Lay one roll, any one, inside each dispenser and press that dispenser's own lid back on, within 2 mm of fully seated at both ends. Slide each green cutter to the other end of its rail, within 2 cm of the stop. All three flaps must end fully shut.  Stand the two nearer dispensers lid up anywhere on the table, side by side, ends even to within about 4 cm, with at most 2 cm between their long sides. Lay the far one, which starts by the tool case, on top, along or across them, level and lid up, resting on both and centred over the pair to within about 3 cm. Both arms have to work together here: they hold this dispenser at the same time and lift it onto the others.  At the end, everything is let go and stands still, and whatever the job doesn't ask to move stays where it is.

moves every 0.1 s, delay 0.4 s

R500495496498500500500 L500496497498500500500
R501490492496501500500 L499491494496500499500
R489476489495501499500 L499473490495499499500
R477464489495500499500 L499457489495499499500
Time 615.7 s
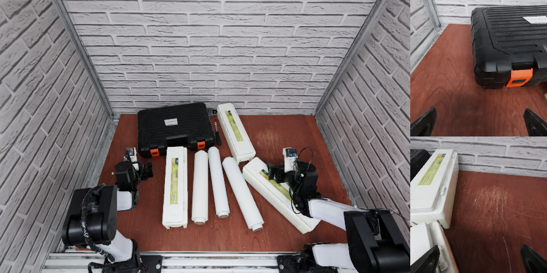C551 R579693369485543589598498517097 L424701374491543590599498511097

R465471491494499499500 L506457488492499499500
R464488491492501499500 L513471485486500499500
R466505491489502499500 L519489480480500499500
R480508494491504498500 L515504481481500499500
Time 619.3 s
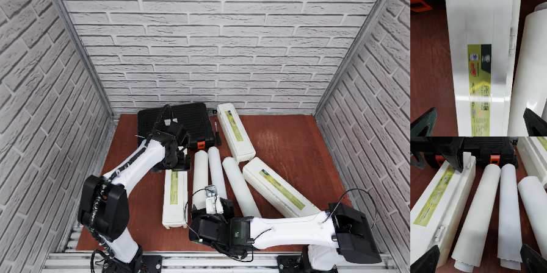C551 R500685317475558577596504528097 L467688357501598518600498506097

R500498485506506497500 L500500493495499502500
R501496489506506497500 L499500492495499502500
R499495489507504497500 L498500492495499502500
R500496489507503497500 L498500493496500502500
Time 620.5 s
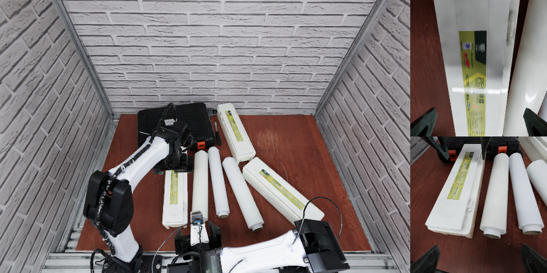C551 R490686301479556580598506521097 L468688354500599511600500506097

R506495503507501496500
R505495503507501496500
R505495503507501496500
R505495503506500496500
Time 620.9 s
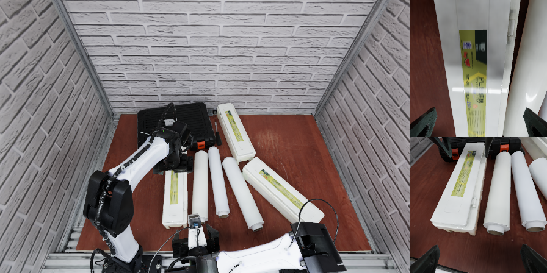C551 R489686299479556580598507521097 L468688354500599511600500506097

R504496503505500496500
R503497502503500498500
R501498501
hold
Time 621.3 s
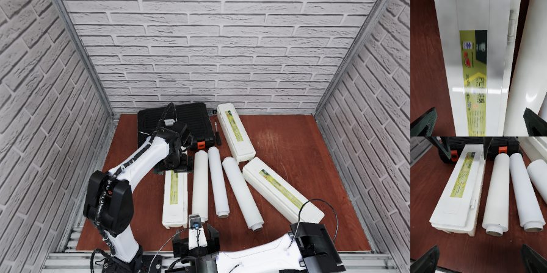C551 R490685299480554582598505521097 L468688354500599511600500507097

hold
hold
hold
L501507502
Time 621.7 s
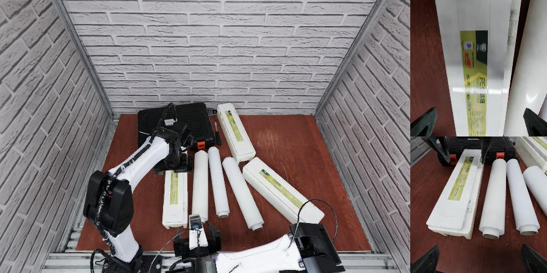C551 R491684300481552583598502521097 L468688354499599511600500507097

L502514503500499499500
L502522502
L500529500
L500531499
L500530500
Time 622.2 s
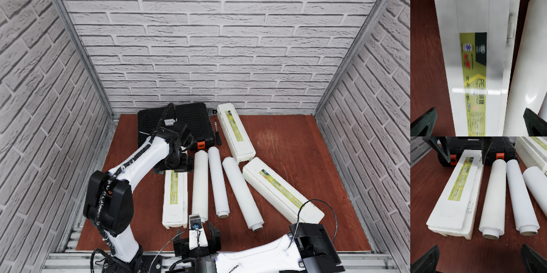C551 R490684300481552583598502521097 L468689356500599513600499507097

L500525500
L500520499499500500500
L500513499
L499508498
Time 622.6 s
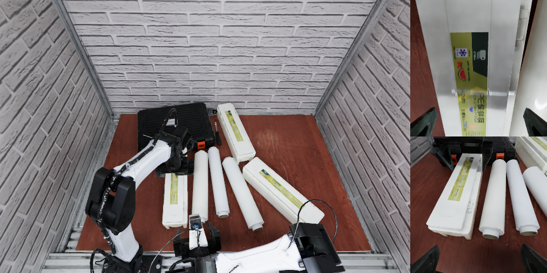C551 R490684300481552583598502521097 L468697355499599511600500507097

L498506497
L498506496
L498506495
L498506495
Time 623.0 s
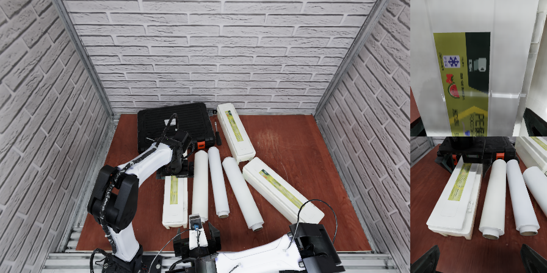C551 R490684300481552583598502521097 L469701356500599512600499507097

L498505495498500500479
L498502496498499500479
L499495498499499499489
L498490498499498500490
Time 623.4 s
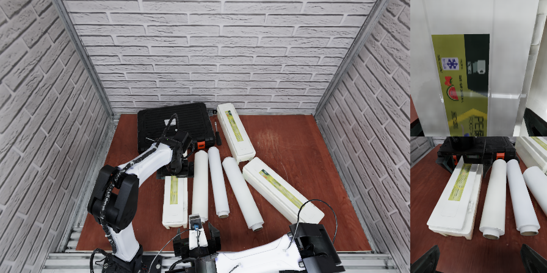C551 R490684300481552583598503521097 L468702355500599512600500507097

L492489494499494499489
R501501500 L487489490500490499490
R493503497 L483489486500488499490
R484505494500500499500 L481489484500488499490
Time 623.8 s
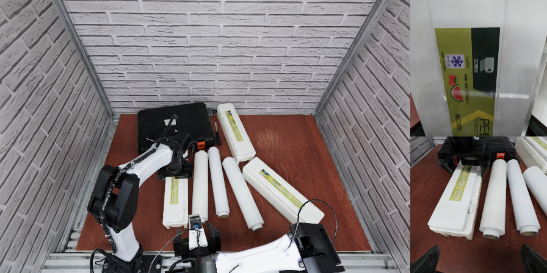C551 R490684300481552583598503521097 L468702355499599511600500507087

R473510491501500499500 L486489488500491499490
R468514489502501499500 L491489492501494499490
R468516490502501500500 L494490494501495499490
R476523495505502501500 L496490495501497499490
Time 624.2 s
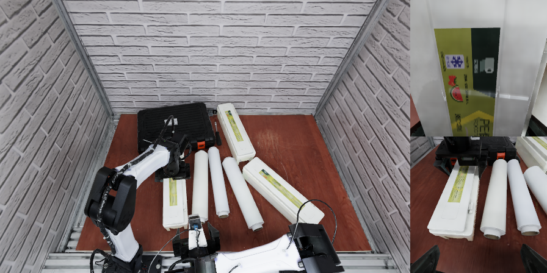C551 R488685299480552583598503521097 L464702352498599510599500515088

R484530500508502502500 L496490497
R489533503510502503500 L497490497
R492521504509502504500 L497490497
R496516505509501505500 L497490497
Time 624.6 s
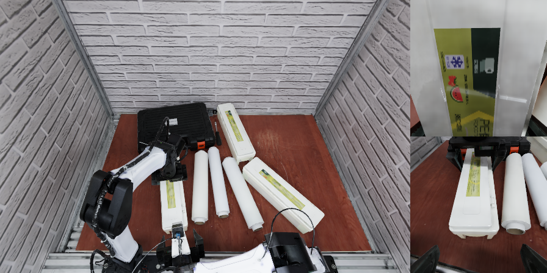C551 R475691294480552583598503522097 L463702351498600509598500520088

R500513506509501505500 L497490498
R502516506509501503500 L498491499
R503518506509501501500 L500493500
R503513505508501500500 L501496501
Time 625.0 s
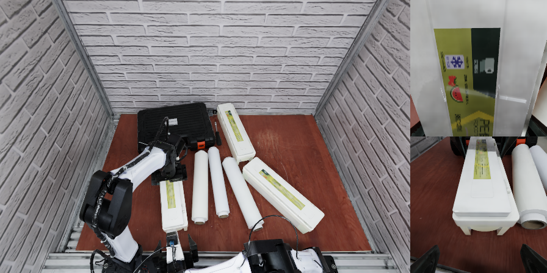C551 R472702294480548586598502522097 L462701350498600509598500520088

R505509505507501500500 L501500502
R505507505506501499500 L502502503
R507508505506501498500 L502504503
R508509505506501498500 L502506503
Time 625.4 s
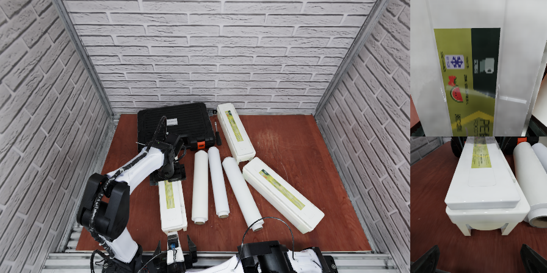C551 R472707295479543588598504521097 L461700350498600510598500521088

R508507504506501498500 L502509502
R507504504505501498500 L501511502
R506501504505501498500 L501510502
R506500504505501499500 L502506503
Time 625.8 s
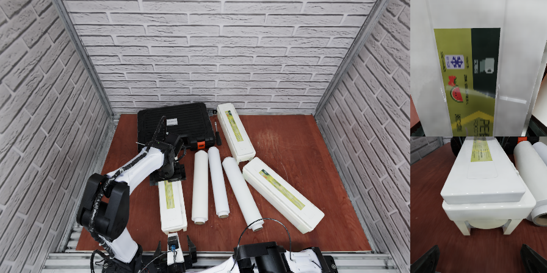C551 R472709295479542588598504521097 L461700350498599510598500521088

R506500504505501499500 L502505504
R506500504505501499500 L502504503
R506501503504500499500 L502504503
R505502502 L502504502
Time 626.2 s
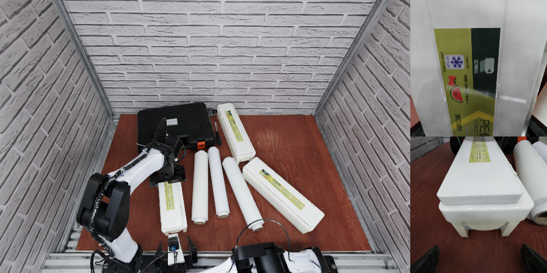C551 R472710296479541589598503521097 L461701349498600510598500521088

R502500501 L501504502
R499498500 L501504501
L501503501
L501503501
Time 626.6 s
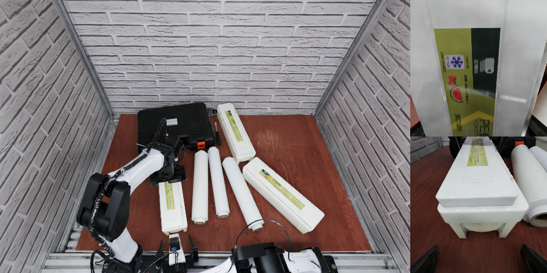C551 R474711296480538590598501521097 L461702350498599511598500521088

L500503501
L500503500
L500502500
L500502500
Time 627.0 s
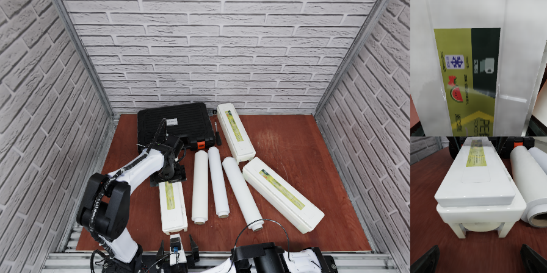C551 R473711296480537591598502521097 L462702350498599511598499521088

L500502500
L500502500
L500502500
L500502500
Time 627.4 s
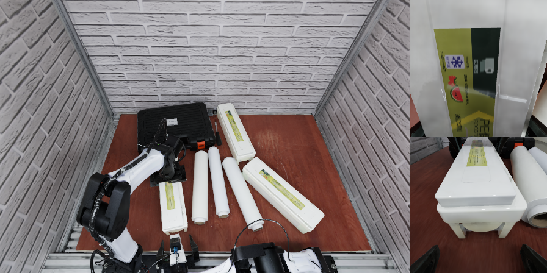C551 R474711297480537591598502521097 L462702350499599511598499521088

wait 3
R498501506
R496503513
R496505519
R496507523
R497508526
R497509526498500498500 L500502500
R496507519497500498500
R496507513497499498500
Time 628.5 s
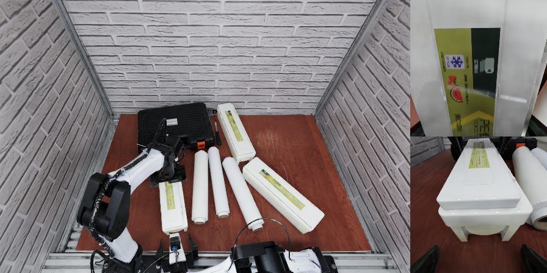C551 R472711299479536591598504522097 L462702350499599511598499521088

R496505507497499498500
R497505504497499500500 L500502499
R496503502497499501500
R497503502497500502500
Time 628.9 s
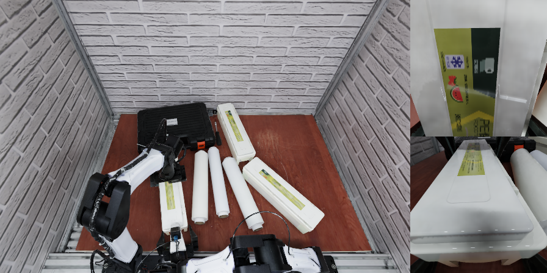C551 R473713307482535592598500519097 L462702350499599511598499521088

R497503502497500502500
R497502502497500502500
R497502501497500502472 L500502500
R497501501498500502472 L501502500
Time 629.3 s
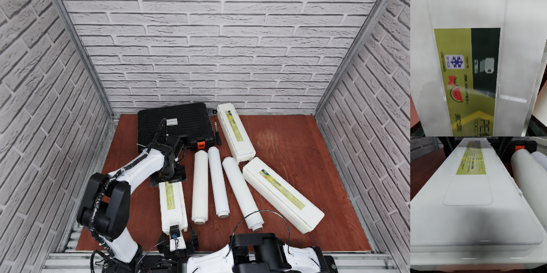C551 R473713307482536592598498520097 L462702350499599511598499521088

R498500501499500501485 L503499500501501494490
R498500501499500501487 L504497500502502488490
R499500501499500501487 L503494500503502482490
R499500500499500501487 L503491499504502477490
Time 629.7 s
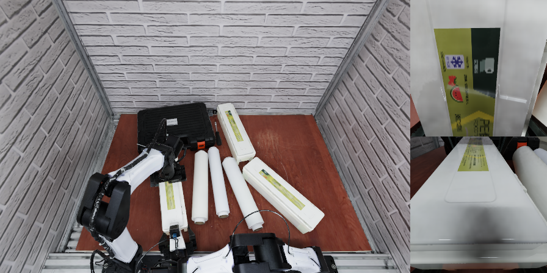C551 R472714307481537591598500521084 L462702350498599511598499522087

R499501500498501503490 L504491498504502479490
R499501500498501504490 L503491498503502483490
R499501500499501504490 L503492497502502489490
L501491496501501494490
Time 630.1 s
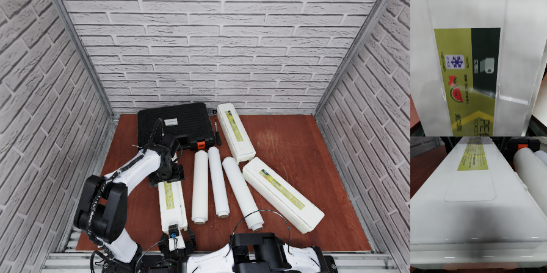C551 R472713308481537591598497522084 L461701350509599513597489522087

L501490495500500499490
L502488494499500502490
L502486496499500505490
L501484497499500507490
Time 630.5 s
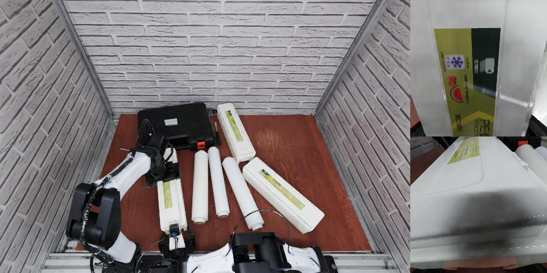C551 R472714308481538590598501521084 L461699350521597515595476521087

L500487497499500508490
L497488498499500508490
L494488500500500507490
L492487501500499507490
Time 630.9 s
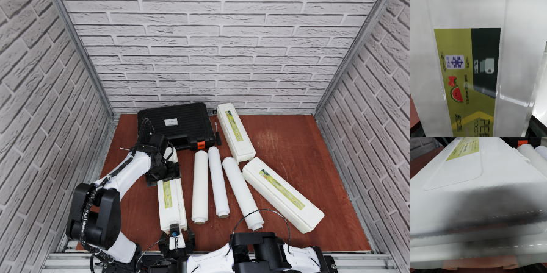C551 R472714308480538590598502520084 L461698350518597514596480521087

R502500500 L489486502500499507490
R503500500500500498490 L486486502500499508490
R506497491500500498515 L483481499499500508490
R509494481500500497515 L483476496500501507490
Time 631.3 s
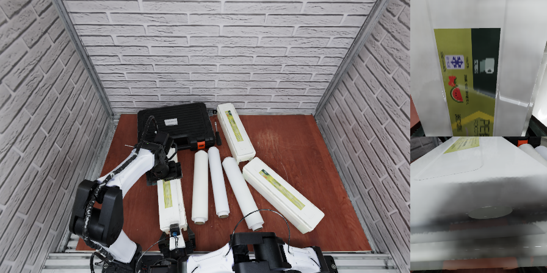C551 R472714308480538590598502520084 L460698350511599512597486521087

R510489470499500497512 L474467495500501507490
R508482461499499496500 L467462492500502508490
R503483467 L473466493501502506490
R501478473493497498500 L469472491502503504490
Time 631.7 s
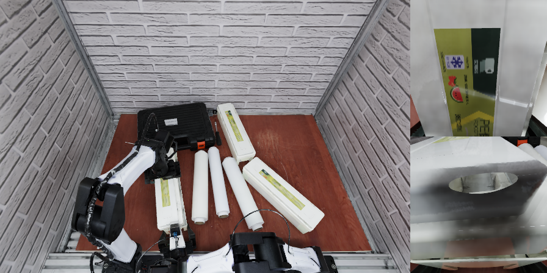C551 R473714307481538590598502520096 L457696351505599509597493522087

R508475490489499494500 L464477489503504503490
R509471502488501494500 L462479490504504502490
R506460508486501496500 L460483487503504502490
R505457510484500496500 L460488484502505501490
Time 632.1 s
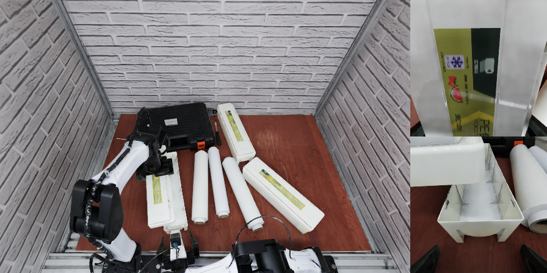C551 R474711296479540589597501522097 L449691350500600507598499522088

R506460511483499495500 L461491484501505501490
R509467521485500495500 L464491485502505500490
R512476529488500495500 L468490486502505500490
R514483535489500495500 L469490487503505500490
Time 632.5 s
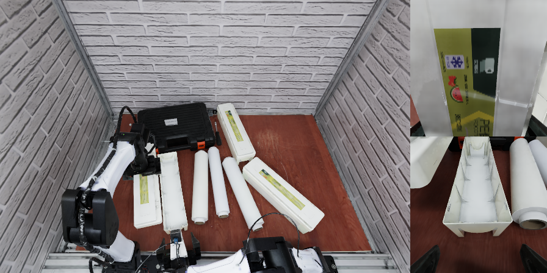C551 R476702298482553583598502520097 L436688349498600509597500523088

R511489524493499495500 L480490490503505500490
R511494524494499496500 L485490491503505500490
R511497526495499496500 L486489492503504500490
R514498534495500497500 L484489492504503500490
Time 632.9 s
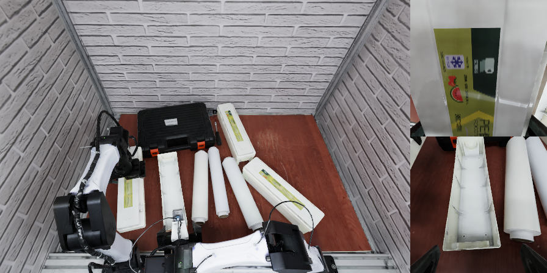C551 R478693308485564575599505515097 L422689345498600508597501524088

R511494529497500498500 L486489493504502500490
R510493530497500499500 L492489495503502500490
R509493530497500499500 L496490496503502500490
R511494534496500499500 L495489496503501500490
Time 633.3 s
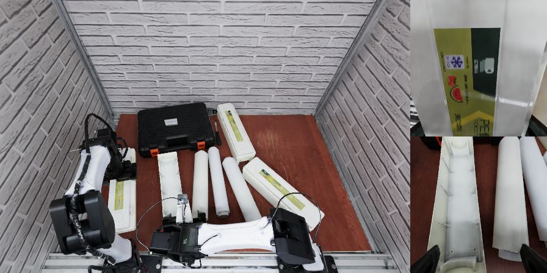C551 R482694317490570571599502512097 L416689344498600507597500523088

R510494528497500499500 L496489496503501500490
R511493529496500499482 L499489497503501500490
R510493529496500499482 L501490498503502500490
R509493531496500500490 L502490498503502500490
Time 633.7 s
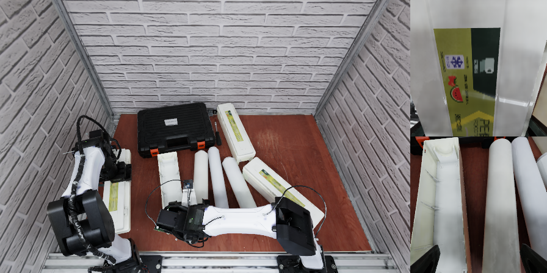C551 R486694328494572569600502507097 L413689343498600507597501523088

R507491527 L502489498503501500490
R503489524498499501500 L502489498503501500490
R499488519499499501500 L502490498503501500490
R497488516 L501491499
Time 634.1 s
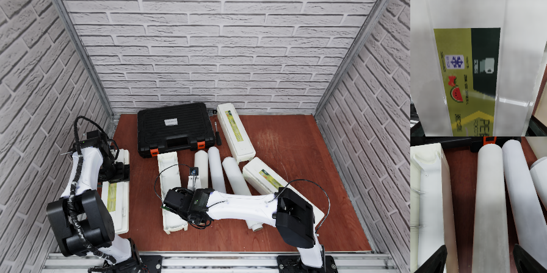C551 R492695339498576565600500503080 L412689342498600507597501522087

R498490515499499501500 L500495499
R500494513 L500498500
R499494510
R498495509499499499500 L500499502
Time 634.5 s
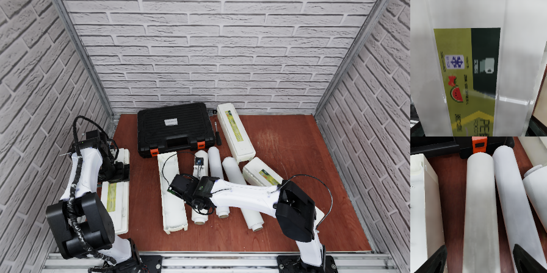C551 R494694346499577564600501500080 L412687342498600510598500522087

R497495508 L500499502
R498495510 L500499502
R500500509499499498500 L500499502
R500501508 L500499502
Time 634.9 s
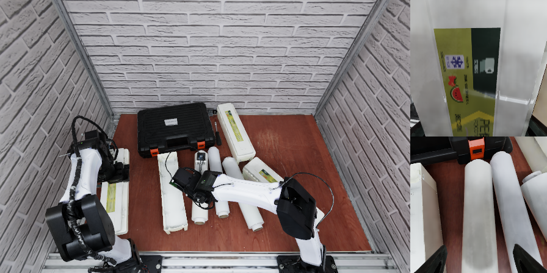C551 R496693349500578563600502498080 L412687341498600509598500521087

R498501505
R497502502
R497503501499498498500
R497503501499498498500
